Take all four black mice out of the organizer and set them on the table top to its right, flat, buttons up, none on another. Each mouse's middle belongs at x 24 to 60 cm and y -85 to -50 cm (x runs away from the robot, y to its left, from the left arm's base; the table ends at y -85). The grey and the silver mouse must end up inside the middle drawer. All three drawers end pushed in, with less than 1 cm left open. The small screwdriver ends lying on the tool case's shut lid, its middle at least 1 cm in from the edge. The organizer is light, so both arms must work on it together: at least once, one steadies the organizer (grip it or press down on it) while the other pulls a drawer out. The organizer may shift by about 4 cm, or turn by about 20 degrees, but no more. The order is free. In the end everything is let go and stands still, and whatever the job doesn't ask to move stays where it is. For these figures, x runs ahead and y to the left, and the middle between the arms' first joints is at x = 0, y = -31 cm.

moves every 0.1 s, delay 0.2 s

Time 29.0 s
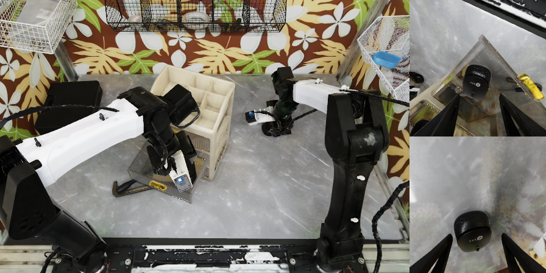C553 R561685401497597526494474596079 L483654338521598504409521463068

L509511501502504498500
L508514499501503499500
L508509499501503499500
L507508499501503499500
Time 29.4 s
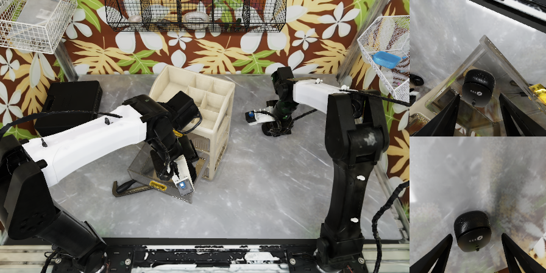C553 R561685401497597526494474596079 L485658338522597505409522465068

L507508500
L506511499
L506510499
L507508499
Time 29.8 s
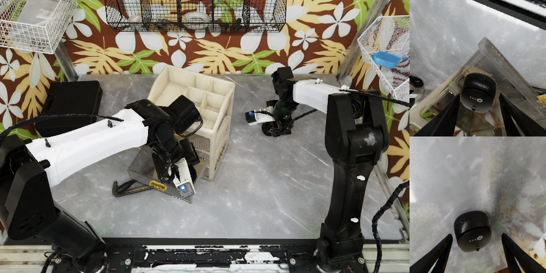C553 R561685401497597526494474596079 L486660338523597505409523466068

L507506499
L506506498
L504506498
L503506498498502502500
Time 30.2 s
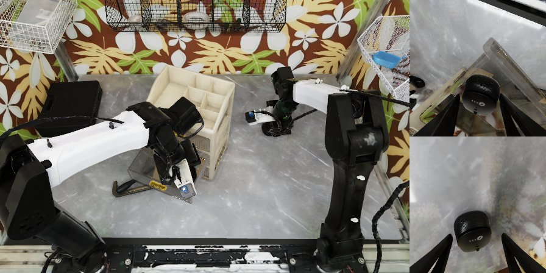C553 R561685401497597526494474596079 L487661338524597506409525467068

L503506498498502502500
L503506498498502502500
L503504499
L502504499
L502503499
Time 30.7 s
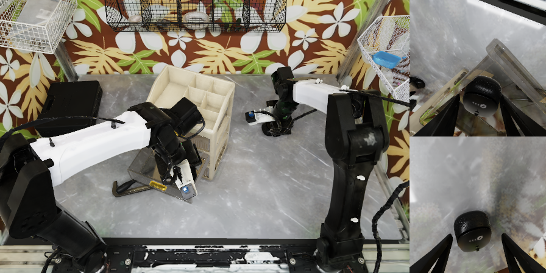C553 R561685401497597526494474596079 L487662338524597506409525467068

L502503499
L501503498
L501503498
L500502498
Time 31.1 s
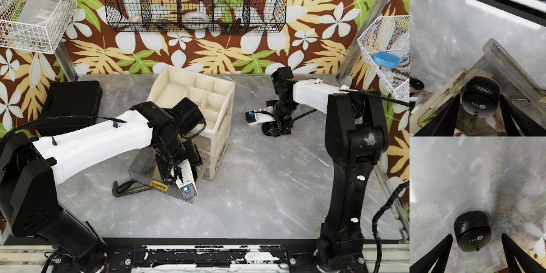C553 R561685401497597526494474596079 L487662338523597505408523467067

L500502499
L500502499
L500502499
L500502499
L500502499
L500502499
L500502499
L500502499
L500502499500500500460
L500502499500500500460
L499501499500500500460
L499501499500500500460
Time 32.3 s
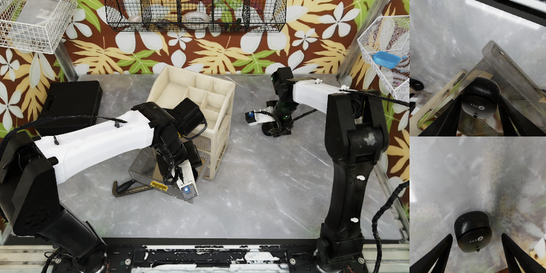C553 R561685401497597526494474596079 L488662338523597504408523468061

L499501499500499500460
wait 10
R500490497 L497494498
R500481494 L496486497
R501466491501501500500 L494477496499498500490
R502452489502503501500 L494467496
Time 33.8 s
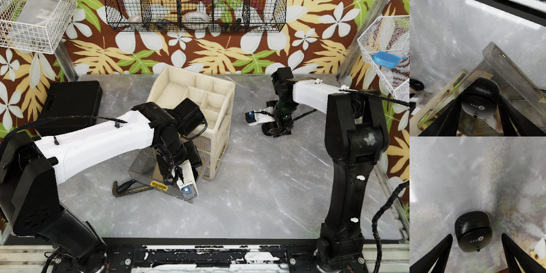C553 R561685400497597525494475597079 L488662338523597505408523468061

R508438481507517507500 L495455496501497499490
R514432475511531512500 L496447496502497498490
R519436466512542518500 L493442490502496498490
R522444462511548521500 L490439486501496498490
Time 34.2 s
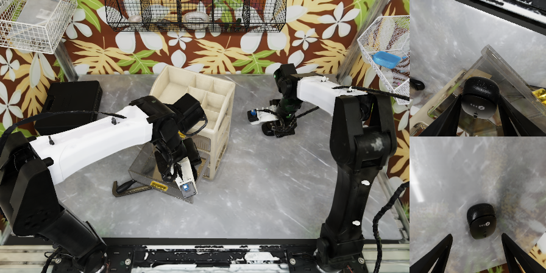C553 R562677395497597524501476597079 L487657337521598503408521468061

R521452462511549524500 L499444474503499498490
R518454464512550525500 L511450466505502498490
R517454465513549527500 L531469462507503498490
R516453466515549529500 L545483468509502497490
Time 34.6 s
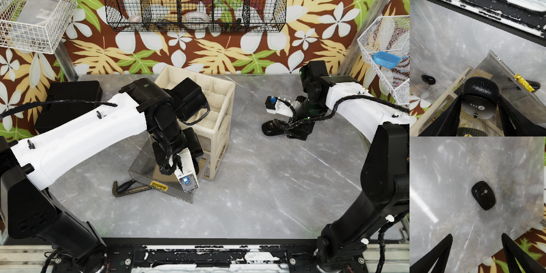C553 R570661381494594535547472584079 L490643332523597503408523469061

R516455466515548531500 L553504481508496496490
R515457466515547532500 L559518493507492495490
R512463472514540529500 L559530503505488493490
R508470478512533526500 L557537507504486491490
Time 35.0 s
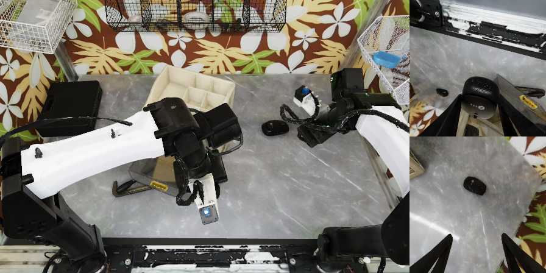C553 R576649368492586550586480547079 L504643317522598503404522480061

R503480489509520518500 L552543508503486490490
R500487497506511511500 L552544508502486490490
R499491502504505506500 L546541510502488490490
R499491503504503503500 L541538511502489490490
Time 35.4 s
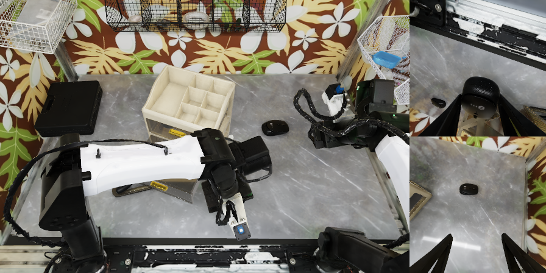C553 R579642361492580560598498517079 L518661315521598504406521472061

R500491503504502502500 L529530511503492492490
R500490504505502501500 L521522511503494493490
R501491504505501500500 L516513511503495495490
R501491504505501500500 L513508510503496496490
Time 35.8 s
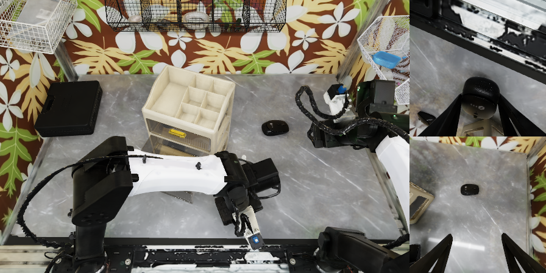C553 R579642360490580560599501514079 L526678315521598504409521465061

R501492504504500500500 L511504510503497497490
R501494503503500500500 L509502509503497498490
R501496503 L508501509503497498490
R500497502 L507500509503497499490
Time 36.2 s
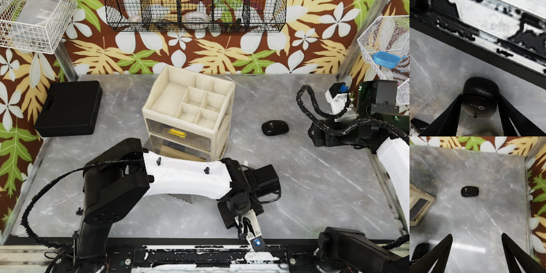C553 R579641361490578562599502513079 L527685315521598504409521464061

R500498501 L506500509502497499490
L505499508502497499490
L504497508502497499520
L503494508502497499520
